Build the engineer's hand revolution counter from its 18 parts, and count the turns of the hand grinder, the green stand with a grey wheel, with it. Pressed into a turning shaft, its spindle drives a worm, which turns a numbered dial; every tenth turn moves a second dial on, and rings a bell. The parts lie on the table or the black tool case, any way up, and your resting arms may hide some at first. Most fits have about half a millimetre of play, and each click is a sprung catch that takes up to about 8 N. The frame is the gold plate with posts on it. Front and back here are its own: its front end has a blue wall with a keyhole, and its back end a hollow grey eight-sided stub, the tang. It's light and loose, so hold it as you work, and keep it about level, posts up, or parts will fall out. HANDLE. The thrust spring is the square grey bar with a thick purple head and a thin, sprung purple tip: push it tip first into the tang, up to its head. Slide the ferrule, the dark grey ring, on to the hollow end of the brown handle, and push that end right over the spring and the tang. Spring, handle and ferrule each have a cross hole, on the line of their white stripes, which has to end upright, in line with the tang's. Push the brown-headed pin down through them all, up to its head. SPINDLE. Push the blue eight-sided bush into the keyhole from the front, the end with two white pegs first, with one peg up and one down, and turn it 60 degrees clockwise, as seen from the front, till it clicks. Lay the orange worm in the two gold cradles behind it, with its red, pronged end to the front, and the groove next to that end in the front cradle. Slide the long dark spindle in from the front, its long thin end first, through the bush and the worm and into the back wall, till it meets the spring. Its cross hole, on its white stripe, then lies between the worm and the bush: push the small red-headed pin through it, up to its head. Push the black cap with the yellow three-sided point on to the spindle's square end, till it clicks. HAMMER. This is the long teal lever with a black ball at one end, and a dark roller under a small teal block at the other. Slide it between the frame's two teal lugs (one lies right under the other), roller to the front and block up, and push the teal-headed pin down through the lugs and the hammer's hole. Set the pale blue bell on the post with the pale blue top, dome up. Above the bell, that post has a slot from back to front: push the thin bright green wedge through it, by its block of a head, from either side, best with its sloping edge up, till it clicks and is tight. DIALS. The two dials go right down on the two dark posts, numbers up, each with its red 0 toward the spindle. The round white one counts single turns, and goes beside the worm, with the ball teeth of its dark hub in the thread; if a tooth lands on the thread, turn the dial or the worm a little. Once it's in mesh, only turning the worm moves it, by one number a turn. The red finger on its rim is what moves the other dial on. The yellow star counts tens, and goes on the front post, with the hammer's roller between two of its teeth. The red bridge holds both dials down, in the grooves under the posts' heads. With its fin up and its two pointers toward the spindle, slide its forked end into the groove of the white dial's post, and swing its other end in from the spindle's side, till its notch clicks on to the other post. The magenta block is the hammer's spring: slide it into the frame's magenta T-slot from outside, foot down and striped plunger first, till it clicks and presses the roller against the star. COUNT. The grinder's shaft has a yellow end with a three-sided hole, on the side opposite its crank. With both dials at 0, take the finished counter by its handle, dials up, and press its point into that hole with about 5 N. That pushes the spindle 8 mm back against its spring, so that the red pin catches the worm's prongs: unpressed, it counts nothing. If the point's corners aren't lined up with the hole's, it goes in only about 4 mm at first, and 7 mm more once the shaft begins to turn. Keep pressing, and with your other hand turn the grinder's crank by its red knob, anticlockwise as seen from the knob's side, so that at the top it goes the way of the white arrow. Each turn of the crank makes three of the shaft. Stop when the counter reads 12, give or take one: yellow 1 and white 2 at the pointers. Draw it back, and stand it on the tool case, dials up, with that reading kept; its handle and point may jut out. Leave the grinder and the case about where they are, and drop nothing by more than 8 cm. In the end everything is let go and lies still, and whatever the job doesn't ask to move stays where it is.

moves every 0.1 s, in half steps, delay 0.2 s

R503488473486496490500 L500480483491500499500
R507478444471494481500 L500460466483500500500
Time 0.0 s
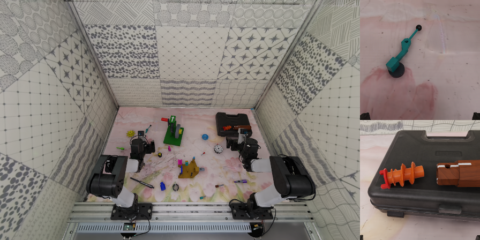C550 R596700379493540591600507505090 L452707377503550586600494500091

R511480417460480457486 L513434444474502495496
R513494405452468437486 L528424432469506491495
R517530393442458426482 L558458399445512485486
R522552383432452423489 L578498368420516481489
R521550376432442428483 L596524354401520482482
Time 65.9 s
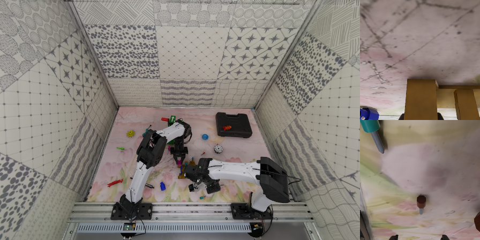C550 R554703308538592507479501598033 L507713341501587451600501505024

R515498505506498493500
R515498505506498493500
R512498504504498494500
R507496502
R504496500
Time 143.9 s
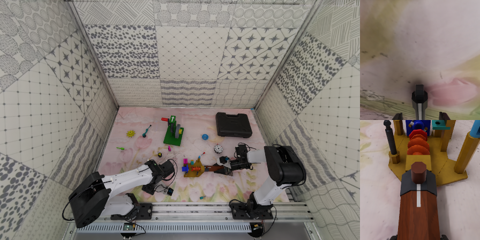C550 R562716334413549500500500600032 L468714310478597510463501407034

L496526500
L494526500
L493528498
L495522498
L495516498
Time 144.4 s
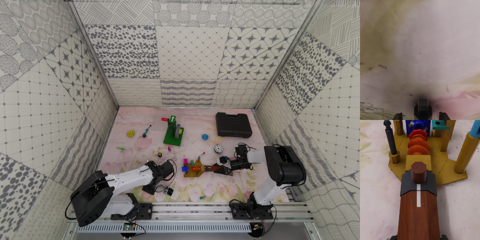C550 R562716334413549500500500600032 L468718310479597510463501407034

L497512499
L495510498
L494510496
L493510494
L494508496
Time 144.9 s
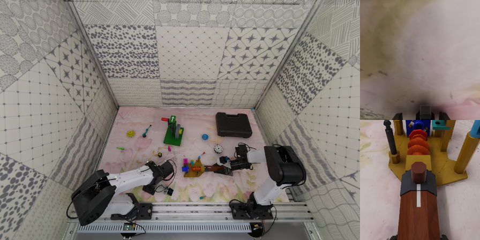C550 R562716334413549500500500600032 L468719311479597510463502407034

L497506497
hold
hold
L500500500500500500466
L500500500500500500466
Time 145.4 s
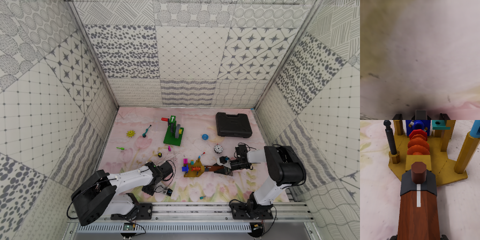C550 R562716334413549500500500600032 L467720310479597510463501407034

L503500501502500499487
L503500501502500499487
L503500501502500499487
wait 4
R501482502497504499490 L497476503500492500490
R500462504496506500490 L493454505498486501490
R473442514498512501490 L495450526500468496490
R446424527503518503490 L499458543505450490490
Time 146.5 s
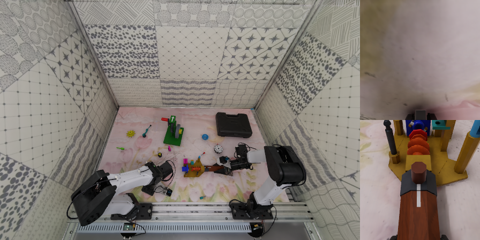C550 R562716334413550500501501600032 L466720310478597509464500407014

R423438527507520508490 L495472549503440490490
R417456523507522512490 L496482544501436491490
R431484522505520513490 L497482548502428489490
R442490527509518514490 L498480552504422488490
R455488532515512516490 L500480556504414488490
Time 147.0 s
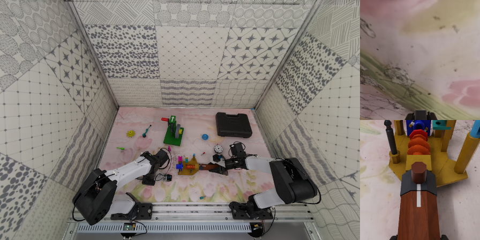C550 R552711333417555505507502600032 L464714319480598505496504400014

R460490530516508515490 L502482555504412488490
R469496527516504513490 L500484549502408489490
R476498520516502513490 L499484548502408489490
R485506516512502510490 L500486545502406489490
R491512510509502507490 L501486542500406489490
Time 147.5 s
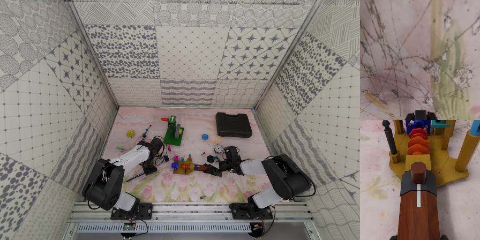C550 R546715334416554509513503599032 L462712331486599498548506412014

R494508507507502506490 L502488538500406489490
R497504503506502504490 L501488536498406490490
R499504503 L499490532498406490490
R499504503 L499490532496406491490
L498492529496406491490
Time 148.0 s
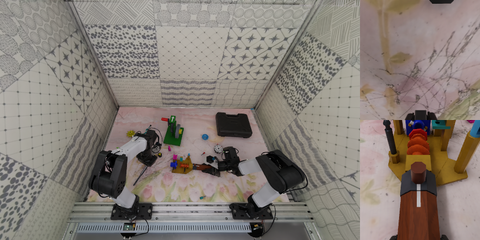C550 R544716335414550510512500599032 L460711339494600494588503452014

L500492528496404491490
L500494523495406491490
L500494523495406491490
L500496523494408489490
L500496522494408489490
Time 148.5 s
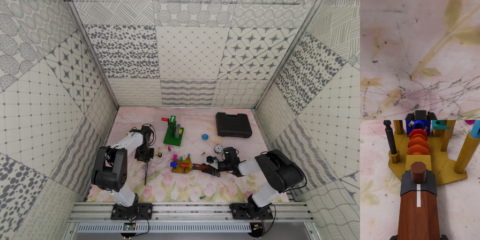C550 R544716335414549511513500599032 L458712343502600491600498507014

L500498522494410489490
L500498522493410492490
L501500519493410492490
L499502515492412490490
L498504511492418490490
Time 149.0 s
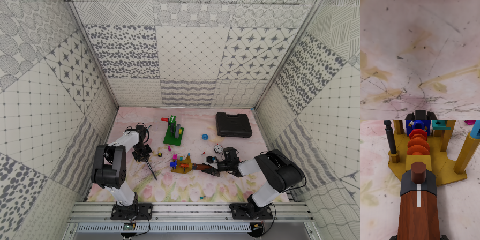C550 R544716335414549512513499599032 L456713345512599491582496558014

L497508503490426491490
L500508496491434493490
L502508493491442493490
L502504493492450495490
L499498496493454494490
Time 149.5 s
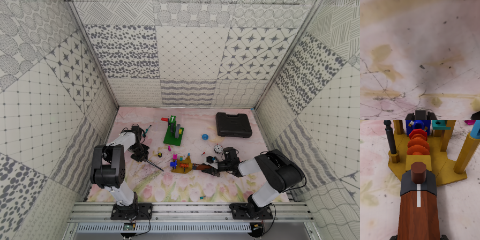C550 R544716335414549512513499599032 L455715346519598493548497588014

L499496498496460495490
L501496497498464494490
L503494497499470496490
L502494499499472496490
L506492500499474496490
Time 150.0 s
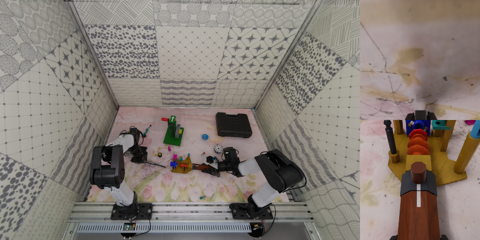C550 R544716335414549512513499599032 L454717344523597494525500597014

L512494498499476496490
L522492496499484496490
L530490495501490497490
L525490497501494497490
L518490497
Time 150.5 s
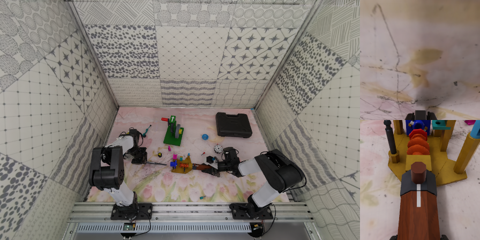C550 R544716335414549512513499599032 L455717344524597495513502599014

L509490501
L506490500
L508490499
L506490500
L506494498
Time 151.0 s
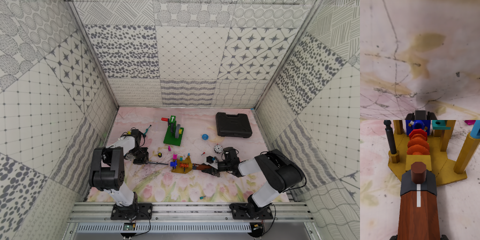C550 R544716335414549512513499599032 L457717343525597496511501599014

L503496497
L501498497
hold
hold
hold
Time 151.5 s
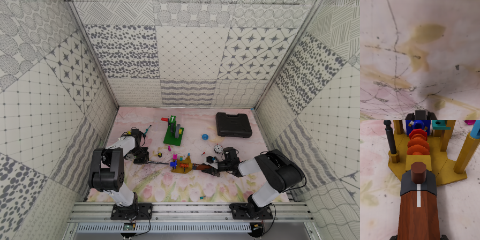C550 R544716335414549512513499599032 L458716343525597497510501599014

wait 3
L505498507
L508496510502504499490
L509496512
L512498508
L514502503
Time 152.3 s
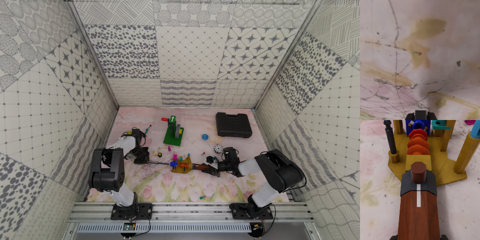C550 R544716335414549512513499599032 L459716344525597496512501599014

L513502501
L513502501
L514504503
L514504503
L514504503
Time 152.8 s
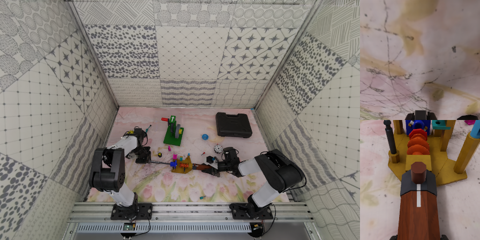C550 R544716335414549512513499599032 L461715344525597496513501599014

L514504503
L512504504
L515504505
L515504505
L514504503
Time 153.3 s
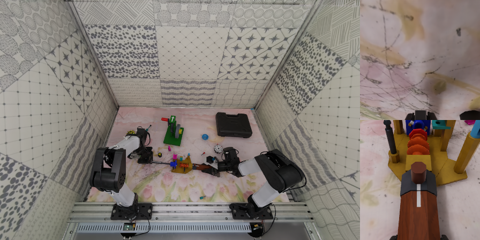C550 R544716335414549512513499599032 L464715343525597495513501599014

L514504503
L514504503
L512504504
L514504503
L514504503
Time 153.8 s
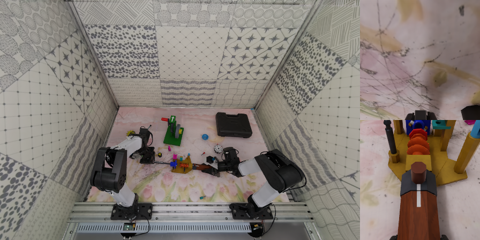C550 R544716335414549512513499599032 L467715343525597495513501599014

L514504503
L513504501
L514504503
L511504502
L513504501
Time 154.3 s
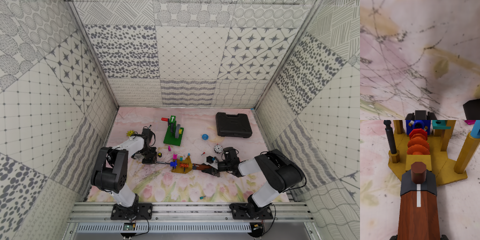C550 R544716335414549512513499599032 L470715343525597495513501599014

L514504503
L512504504
L508504503
L501504504
L500504504
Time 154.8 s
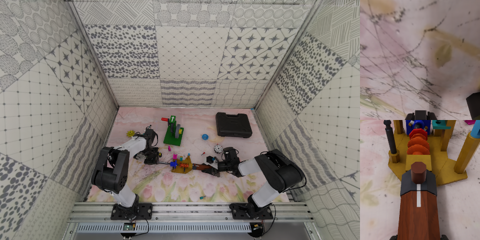C550 R544716335414549512513499599032 L473715342525597495513502599014

L500504504
L500504504
L499504503
L498504501
L497504499
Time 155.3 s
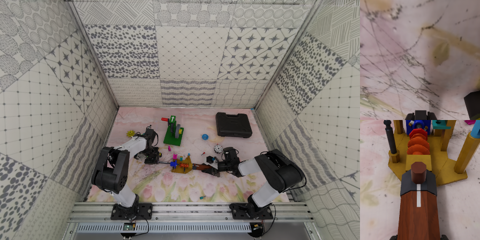C550 R544716335414549512513499599032 L474715343526597496512501599014

L497504499
hold
hold
L504500499
L510498498500502500490
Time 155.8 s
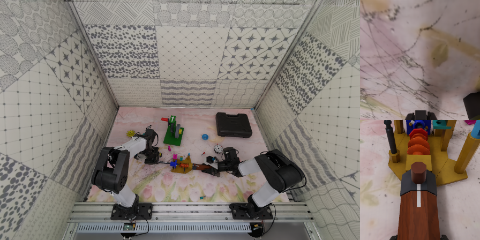C550 R544716335414549512513499599032 L474715343526597497512500599014

L510498498
L513498499
L513498501
L511498502
L511498502
L512498504
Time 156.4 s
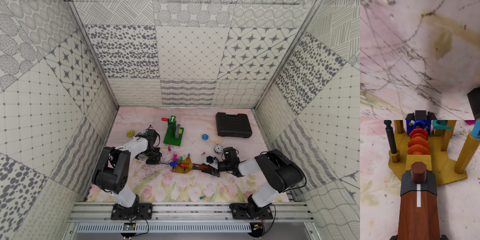C550 R544716335414549512513499599032 L476715342526597496513501599014

L516498502
L518500502
L518500502
L520500501
L516500502
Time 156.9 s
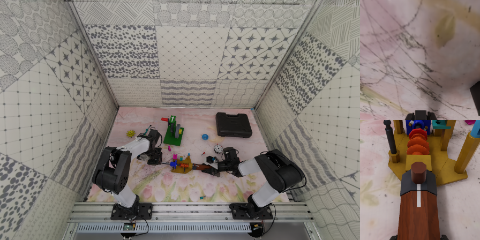C550 R544716335414549512513499599032 L478715342526597496513500599014

L516500502
L518500502
L518500502
L519500504
L519500504
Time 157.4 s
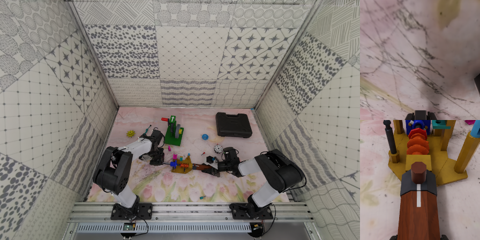C550 R544716335414549512513499599032 L481715342526597497513500599014

L517500504
L519500504
L521500505
L521500505
L521500505
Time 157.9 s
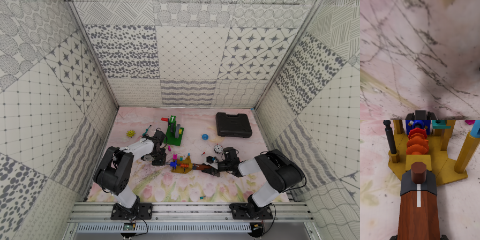C550 R544716335414549512513499599032 L484715341525597497513499599014

L521500505
L519500504
L521500505
L521502505
L521502505
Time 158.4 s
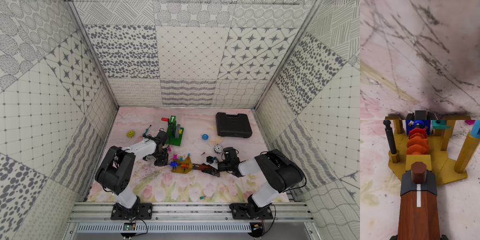C550 R544716335414549512513499599032 L487715341525597497513499599014

L517502504
L510500505
L508500505
L507500506
L507500506
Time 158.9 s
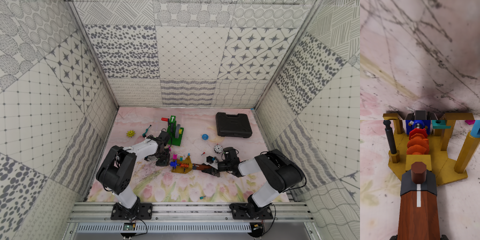C550 R544716335414549512513499599032 L489715341525597497512499599014

L507500506
L506500504
L503500503
hold
hold
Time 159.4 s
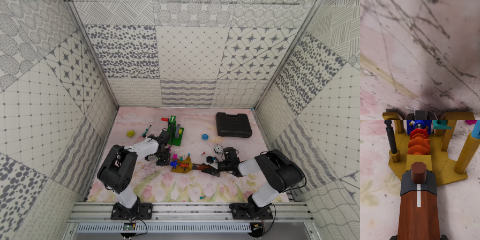C550 R544716335414549512513499599032 L490715341525597497513500599014

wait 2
R500500500500500500514 L501500502500500500515
R500500500500500500512 L501500502500500500515
R500500500500500500511 L500500500500500500513
R496490500502496506500
R494484500505496507500
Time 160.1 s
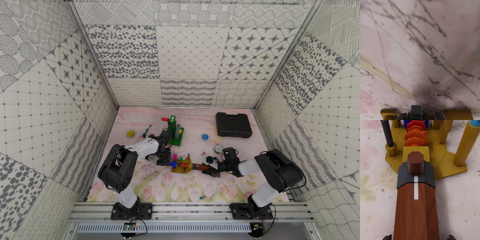C550 R545718335416552513515500599043 L490715342525597497513500599028

R491484499503496507500
R491484499503496507500
R494484500503496507500
R515478490500494506500 L490480491496502501500
R537474479497494503500 L479458484495504504500
R546462480 L484430487500514504500
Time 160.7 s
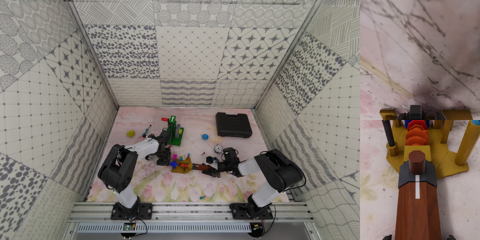C550 R545718335415552512514501599043 L490715341525597496513500599028

R546458480495498498500 L493408492506526504500
R551458489494506485500 L513390499514548503500
R563456504499516475500 L526386501519566506500
R586454519503528463500 L542388499526584507500
R605462524504538449500 L547396499530594510500
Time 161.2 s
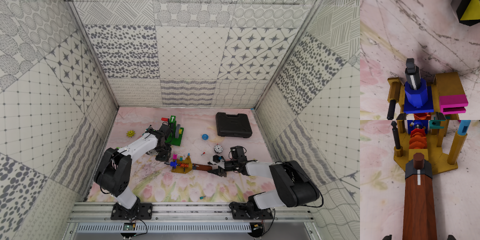C550 R553709334415552514516498599043 L492701343525597497527496596028

R625466531503546441500 L548416503532598511500
R639464535503552435500 L549434509534598515500
R652460539502556431500 L549460511532600518500
R656454539501558429500 L551470517536600516500
R655452537501558429500 L555486522538600515500
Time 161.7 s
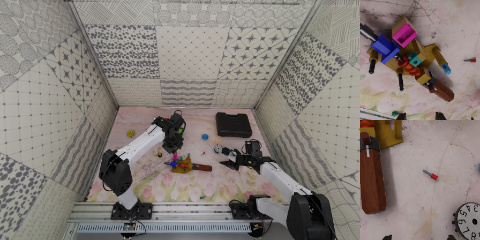C550 R572696343438568540538480591043 L506680346526596504575477563028

R653448536500558432500 L557496527542600514500
R635454530499552441500 L563514532544600515500
R620458527500546449500 L569524536545602513500
R598472521497538458500 L576542542549600511500
R582478518498532467500 L582552546550600509500
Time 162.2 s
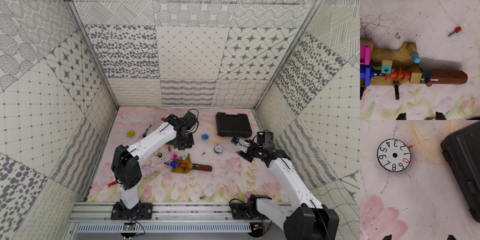C550 R595684352481580557553459574043 L518679348524597509597476502028

R560498511499524475500 L579566545550594509500
R543514505500518483500 L573582539547588510500
R529514504499514487500 L557582532538570509500
R522512502499510492500 L548572531531556508500
R521502505502510493500 L539556530527544503500
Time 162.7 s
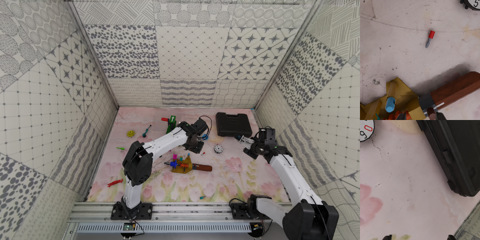C550 R604684354500582558554452568043 L531691352526595515582487444028

R519500504502508493500 L534548528524536502500
R519500504500508494500 L529548521520532503500
R518500502500508494500 L527550515519528504500
R513500501500508496500 L519538512514520503500
R511498502501506497500 L512524510511512502500
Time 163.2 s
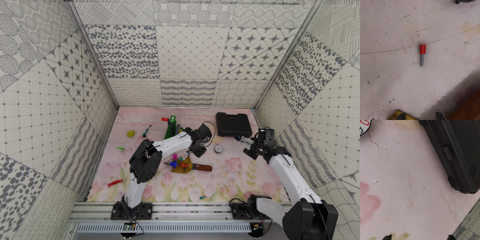C550 R606685354503582557554451568043 L537702355527595518565496424028

R507498502 L509512514508506499500
L509508512508502499500
L506508511506502500500
L505510509506500500500
L505510507
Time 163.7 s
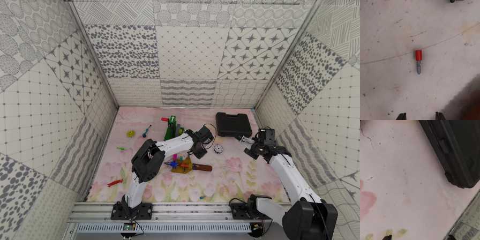C550 R607684355506582557556450566043 L538705355527594519560499420028

L501508504
L501504502
hold
hold
hold
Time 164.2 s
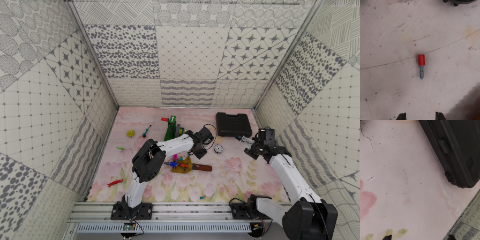C550 R607684355506582557556450566043 L539706356527594521559501420028

hold
L511518507500498500496
L521534516501498497500
L521532516
L521532516
L522522517503496497500
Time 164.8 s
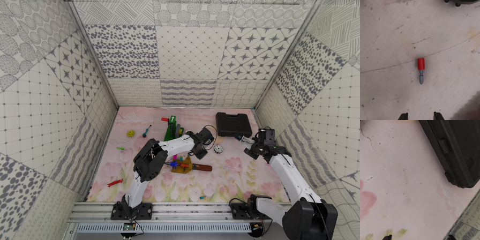C550 R607684355506582557556450566043 L540710357527594521559501419025

L522518517504496494500
L519520516503496497500
L518512514502496495500
L516510515502496495500
L516504513502496495500
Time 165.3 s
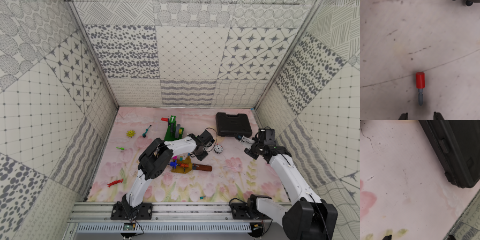C550 R607684355506582557556450566043 L542717358526594521559502419025

L516504513502496495500
L514506514
L514508514
L512502510
L510502509
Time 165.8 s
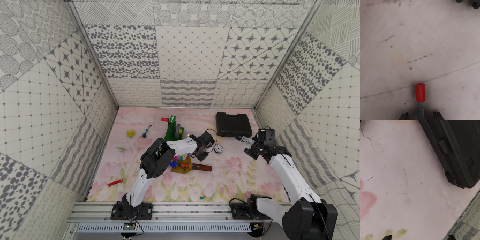C550 R607684355506582557556450566043 L543720359527594522559502420025

L507502508
L507502506
L505502507
L507502506
L504502505
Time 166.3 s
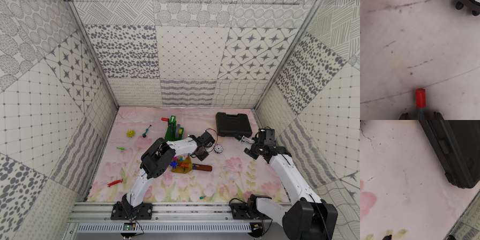C550 R607684355506582557556450566043 L544720360528593523560502420025

hold
hold
L498502501498500501476
L497502499498500501476
L497502499499500503492
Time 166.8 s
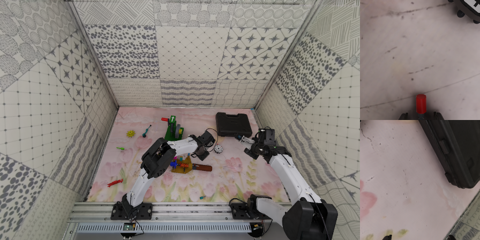C550 R607684355506582557556450566043 L545720360529593523561501420017

L495502498
L495502498
L495502498
L495502498
L495502498
L495502498
L495502498
L496502500
L497502499
hold
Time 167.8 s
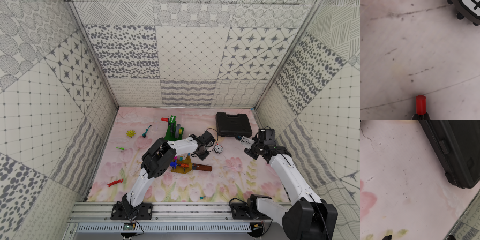C550 R607684355506582557556450566043 L545720360528593523561501421004

hold
hold
R455492489485516534493 L510472498498506490498
R410482478470530567493 L520442497497512480498
R381464479458542587489 L532412501499530451498
R367456478451546589493 L548380503504546421498
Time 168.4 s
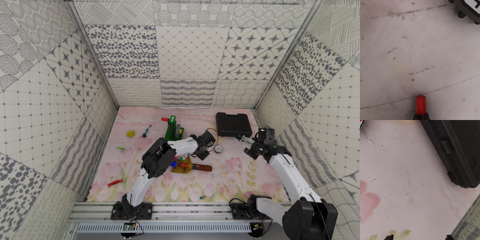C550 R605684354502584555561455565039 L545720360528593523560501420004

R370460473440550585490 L541348506514554403498
R372464467430552580493 L540322510527558391498
R376464466422552570493 L535318502536558398498
R380460466419552563500 L527324492541558405498
R394462468423546551500 L518342485542550420498
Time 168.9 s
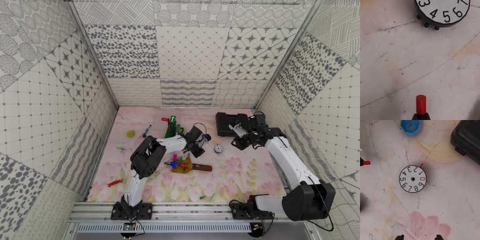C550 R582675356470589535586509551023 L544710359561579510541480411004

R409466468428542542500 L509358479540544431498
R427474470439534530500 L505372479540538442498
R439478474447528523500 L501380480538534449498
R450480476453522518500 L497390482538530453498
R456482480458520514500 L491398482535526457498
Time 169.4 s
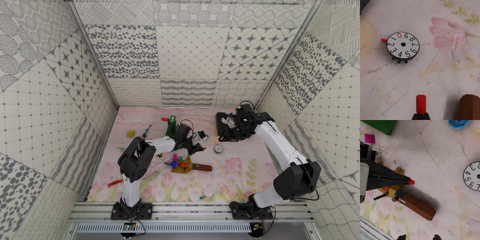C550 R563668356451586511586547519020 L543696357585553502515480403004

R459484483464516512500 L496410484530522465498
R460484485468512510500 L500418489525516471498
R471488485475508507500 L506426493523514476498
R484494485482504505500 L506430493522512479498
R492498484488502502500 L504432494520510480498
